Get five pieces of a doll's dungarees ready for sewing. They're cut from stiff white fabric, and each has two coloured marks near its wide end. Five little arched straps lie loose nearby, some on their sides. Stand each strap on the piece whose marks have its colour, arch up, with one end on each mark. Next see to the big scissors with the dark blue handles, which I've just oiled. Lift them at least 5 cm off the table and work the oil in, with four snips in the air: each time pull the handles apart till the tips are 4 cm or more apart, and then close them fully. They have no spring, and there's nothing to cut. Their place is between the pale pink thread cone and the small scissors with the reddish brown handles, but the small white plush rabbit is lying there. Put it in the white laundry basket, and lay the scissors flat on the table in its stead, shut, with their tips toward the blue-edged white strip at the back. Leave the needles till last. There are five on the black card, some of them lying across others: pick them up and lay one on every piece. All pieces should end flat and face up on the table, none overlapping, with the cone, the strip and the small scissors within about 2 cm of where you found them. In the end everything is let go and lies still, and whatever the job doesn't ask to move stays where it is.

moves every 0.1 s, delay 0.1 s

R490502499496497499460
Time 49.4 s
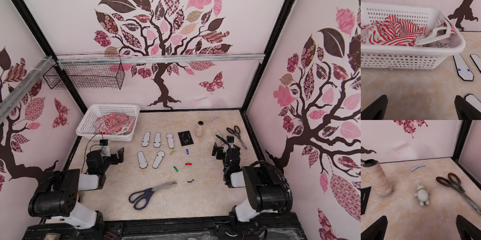C549 R561700381504529596600504494094 L408705375508538592600494494094

R480504497492494498460
R467504496489491498460
R459501497489490498468
R465503497490493498478
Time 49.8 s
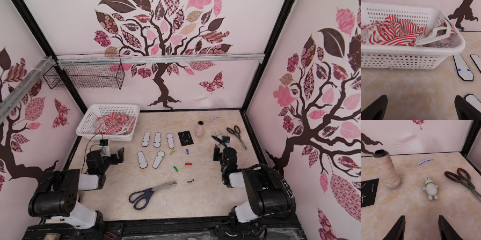C549 R552701379496537593600502504031 L408705375508538592600494494094

R467508495488494497493
R468510493487495497500
R471505495489496498500
R468503495490495498500
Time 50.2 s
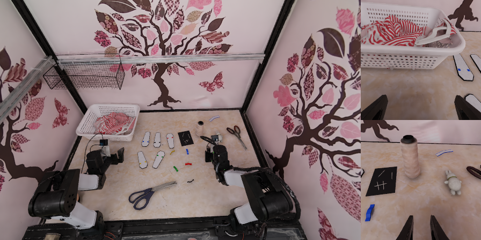C549 R539704377487549586599500514025 L408705375508538592600494494094

R467504495489495498500
R470504496490496498500
R468506496493498498500
R472511495494502498500
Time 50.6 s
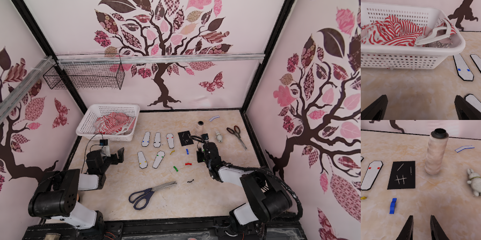C549 R528704376482555581598500522025 L408705375508538592600494494094

R473511495496503498500
R483505499498504500500
R488502504501505500500
R490502506501505501500
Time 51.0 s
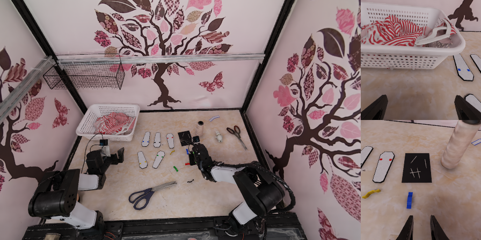C549 R519708373481559578597499524025 L408705375508538592600494494094

R489503507501504500500
R488499507502503501500
R489496508503503502500
R490496508503503502500
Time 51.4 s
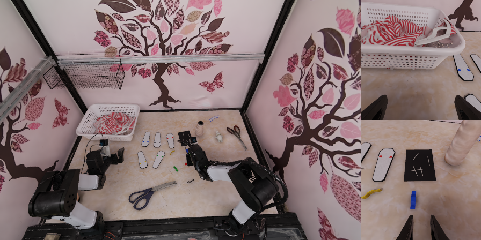C549 R516711373483561578597499522025 L408705375508538592600494494094

R490497507503503502500
R490497507503503501500
R491496507503503501500
R494495507503503501500
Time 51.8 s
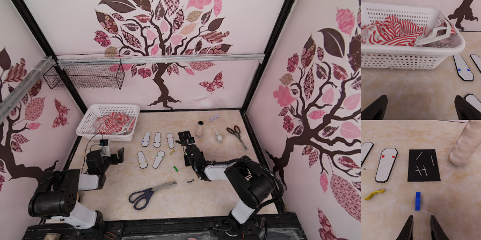C549 R513712373483561578598498522025 L408705375508538592600494494094

R496494507503503502500
R498494507503503502500
R498494506503502502500
R498495506503502501500
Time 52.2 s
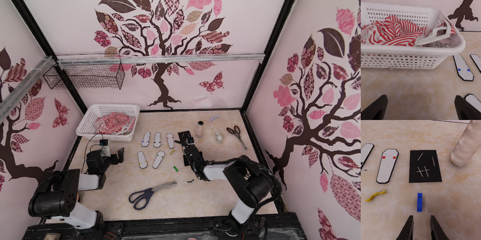C549 R513712374484560578598499521025 L408705375508538592600494494094

R498495506503502501500
R498496505
R498496504
R499497502
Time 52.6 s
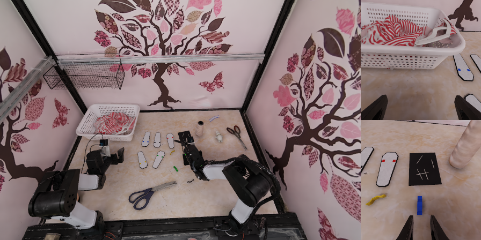C549 R513711375484558580598499520025 L408705375508538592600494494094

hold
hold
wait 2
R499509505
R498517510
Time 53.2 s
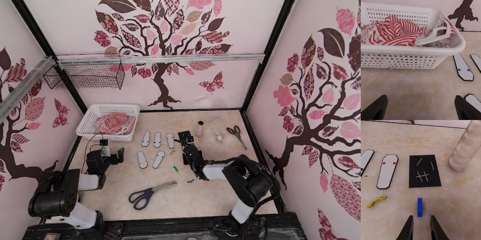C549 R512711376485558580598499519025 L408705375508538592600494494094

R497521514
R497518513500500500500
R497511514
R498503511
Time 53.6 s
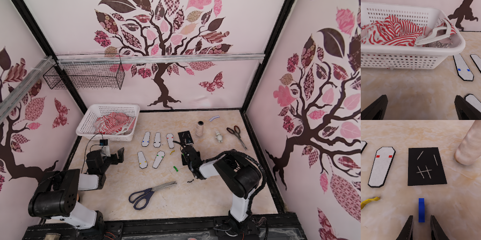C549 R511718379486560579598498519025 L408705375508538592600494494094

R499503509
R500504507
R500507507
R500508507
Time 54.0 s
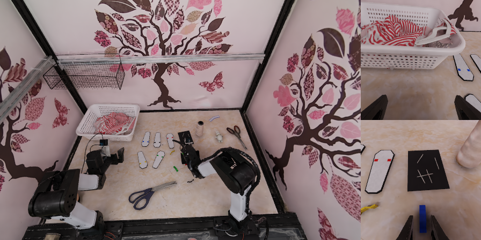C549 R510720381486558580598499518025 L408705375508538592600494494094

R500508507
R499507507
R500505505
R500503503
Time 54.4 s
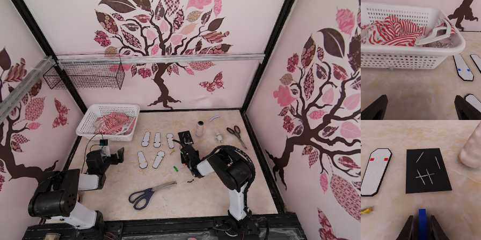C549 R510722383486558580598499518025 L408705375508538592600494494094

R501502501
R501502501
R501502501
R501503501
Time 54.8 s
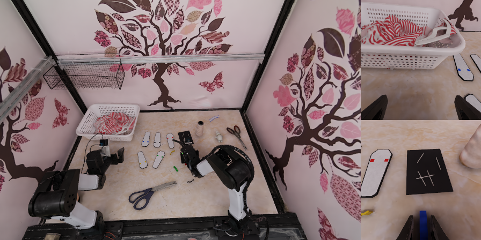C549 R510722383486558580598500518025 L408705375508538592600494494094

R501502500
hold
hold
hold
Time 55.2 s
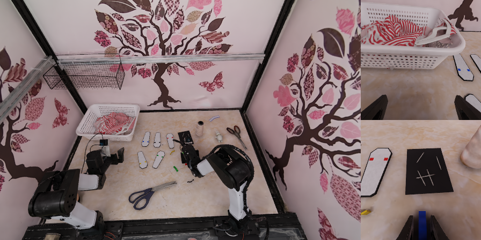C549 R510722383485558580598499519025 L408705375508538592600494494094

hold
hold
R501500500499501500482
R501500500499501500482
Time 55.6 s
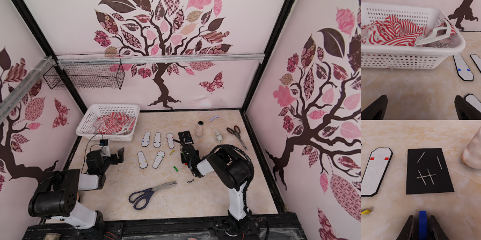C549 R510722383485558580598499519015 L408705375508538592600494494094

R501500500499501500492
hold
hold
hold
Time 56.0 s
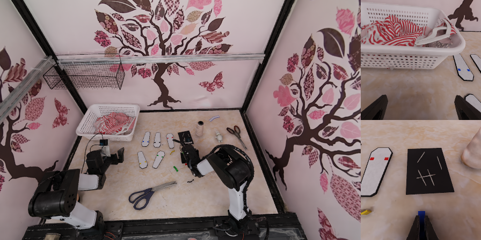C549 R510722383485559580598499519008 L408705375508538592600494494094

hold
hold
hold
hold
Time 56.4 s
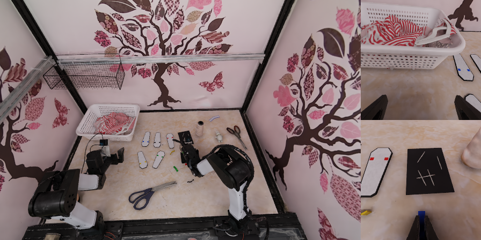C549 R510722383485559579598499519008 L408705375508538592600494494094

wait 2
R498485503503500501500
R494470507505499503500
R492456507505494503500
R489444508506489503500
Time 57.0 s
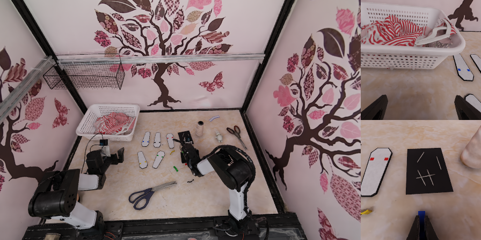C549 R510719383484558580598500519008 L408705375508538592600494494094

R479446509505482502500
R469457508503476500500
R457475508501472499500
R451487506500470498500
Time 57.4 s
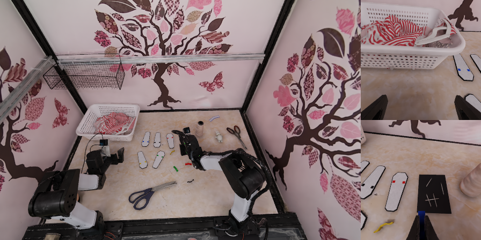C549 R503703388470554579594502535008 L408705375508538592600494494094

R462495503500477498500
R461505503500476497500
R459510503500475497500
R465508504500479498500
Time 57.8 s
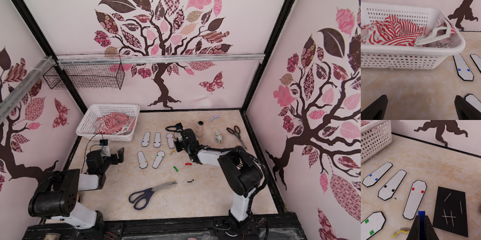C549 R493701390455555571585500553008 L408705375508538592600494494094

R461504505501478499500
R457502505502476499500
R464502505502480500500
R461505503501477500500
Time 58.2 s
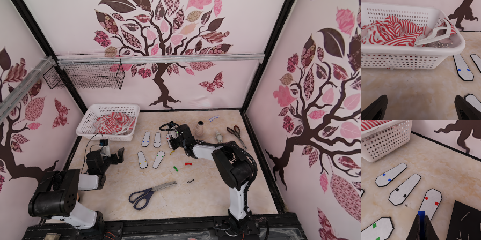C549 R483701394444554562574499568008 L408705375508538592600494494094

R457507501500475499500
R463505502501479499500
R461507501501477499500
R459509499500475499500
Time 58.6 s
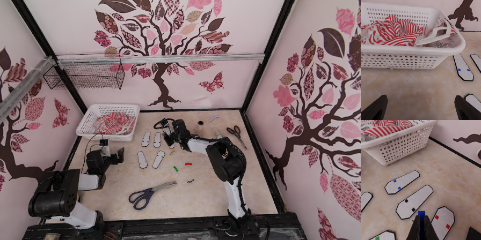C549 R474701397434555552561498579008 L408705375508538592600494494094

R464508499500479499500
R463514496499477499500
R461521494498474498500
R466518495498478499500
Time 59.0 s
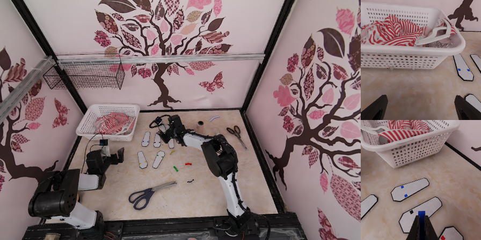C549 R464702401426555540546497589008 L408705375508538592600494494094

R467524492497478498500
R469527487496478497500
R466524490497478498500
R472527487497479499500
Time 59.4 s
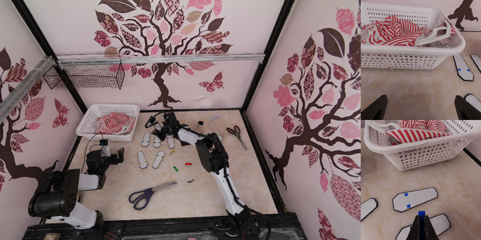C549 R455706403422557527531497595008 L408705375508538592600494494094

R479529484496482498500
R483527484496484499500
R485523486497486500500
R486520486498488500500
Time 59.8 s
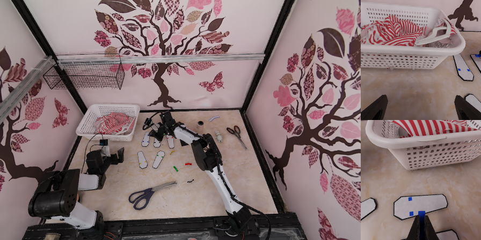C549 R451711403421559516520499598008 L408705375508538592600494494094

R486518487498489501500
R486517488498489501500
R486517488498489501500
R487518488498490501500
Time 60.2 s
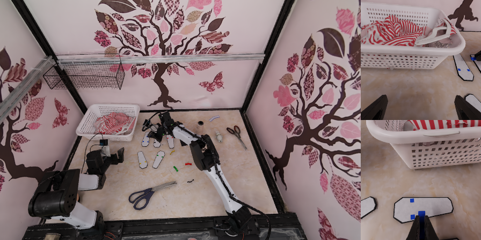C549 R449713403420559512514499599008 L408705375508538592600494494094

R490517487498492501500
R491514487498493501500
R491512488498494501500
R492511489498494501500
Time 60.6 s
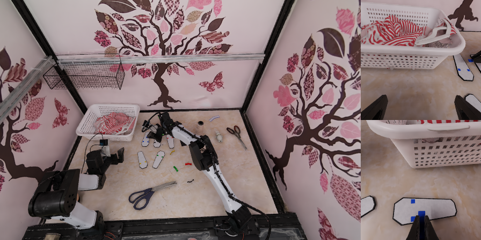C549 R449715402420560510512500599008 L408705375508538592600494494094

R491510490498494502500
R491511490499494502500
R493511490498495501500
R495507493499497501500
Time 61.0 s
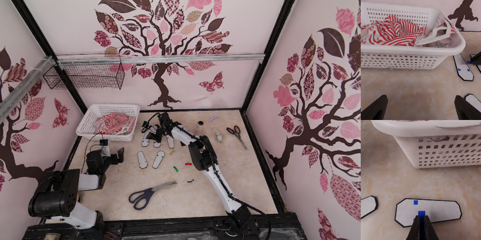C549 R447717400420559506508501600008 L408705375508538592600494494094

R497501497
R500497501
R501497503
R501498503
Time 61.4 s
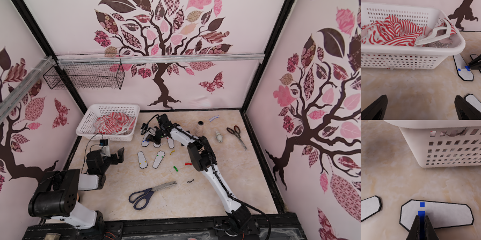C549 R446718398419559504506502600008 L408705375508538592600494494094

R500498502
R500498501
hold
hold
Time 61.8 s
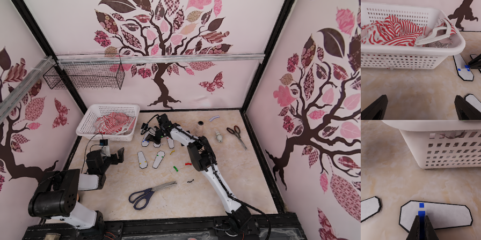C549 R446718399419558504506502600008 L408705375508538592600494494094

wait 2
R498503500
R496506500
R494508501
R493510502
R492512502
R492512501
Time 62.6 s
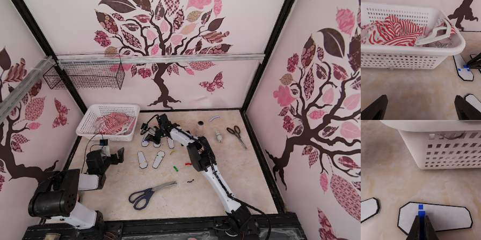C549 R445719399419558504506501600008 L408705375508538592600494494094

R492511502
R494508503
R496505504
R498504503
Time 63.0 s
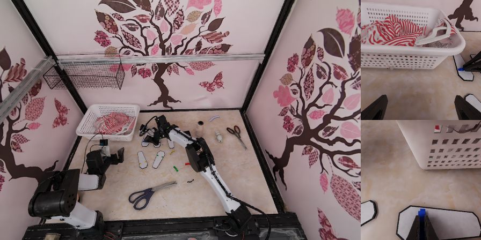C549 R443721398419558503505502600008 L408705375508538592600494494094

R499503503
R499504503
R499504503
R499504503
R499503502
R499502500
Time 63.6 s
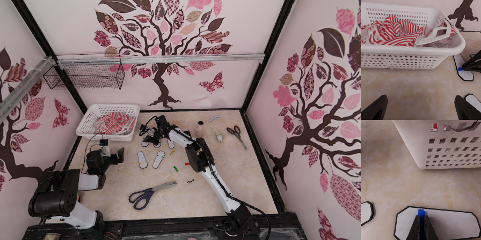C549 R443721399419558505507501600008 L408705375508538592600494494094

R500501500
hold
R500501500500500500540
R500501500500500500540
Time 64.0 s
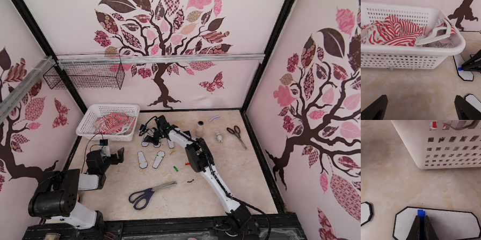C549 R443722399419559505507501600024 L408705375508538592600494494094

R500500500500500500527
R500500500500500500505
hold
hold
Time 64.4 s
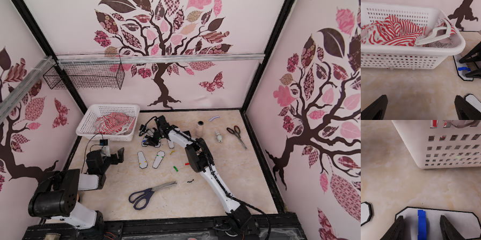C549 R443722399419559505507501600051 L408705375508538592600494494094

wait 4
R502484501502500501500
R505469503504501502500
R512461502502504498500
R519453500500506495500
R525446498498510490500
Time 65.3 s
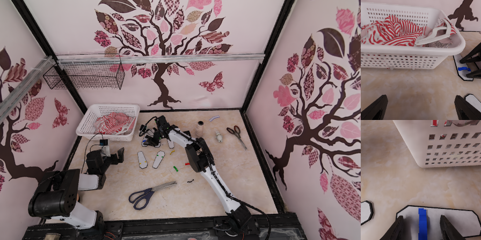C549 R444720399421561506509502600051 L408705375508538592600494494094

R530445496496513487500
R536453493494515485500
R540463489492516483500
R543474485490517482500
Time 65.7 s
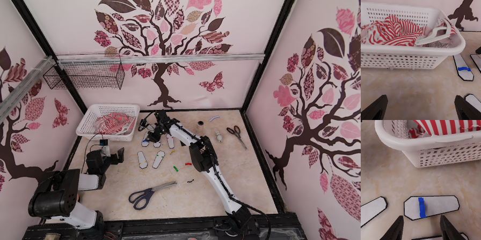C549 R451708398430570512521503598051 L408705375508538592600494494094

R546481482490518481500
R547486480490518480500
R546487479491518480500
R544488478492517481500
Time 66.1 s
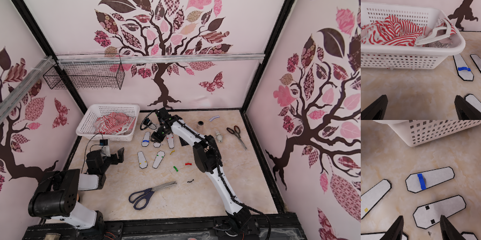C549 R462707394447583515538508592051 L408705375508538592600494494094

R545489476491517481500
R545493475491517481500
R545496474491517481500
R542499473491516481500
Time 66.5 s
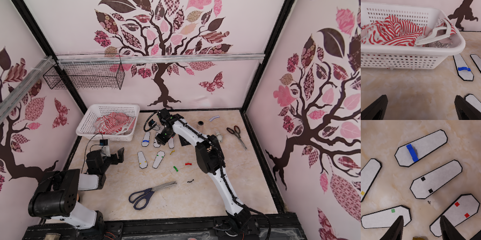C549 R474710389466593514554507584051 L408705375508538592600494494094

R538498475492514483500
R532495478494512485500
R525491483496508490500
R520491486497507492500
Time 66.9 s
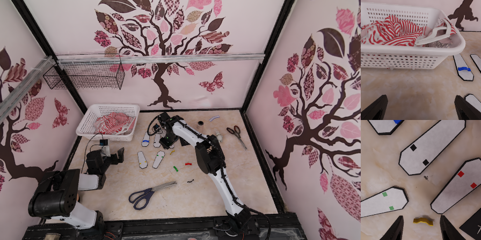C549 R482714384482598509564505577051 L408705375508538592600494494094

R516492489497506493500
R514493489498505493500
R512495490497504493500
R511497491498504493500
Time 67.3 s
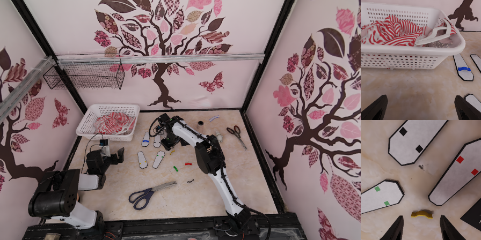C549 R484715383487599508568503573051 L408705375508538592600494494094

R510499492497504494500
R511503492497504493500
R510504492496503493500
R509504493497502494500
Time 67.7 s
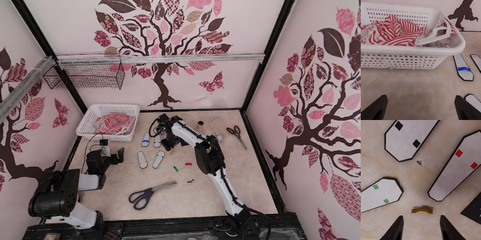C549 R485715382491599507571502570051 L408705375508538592600494494094

R508503493497501495500
R508501493497501496500
R507500493498501497500
R507500494498500497500
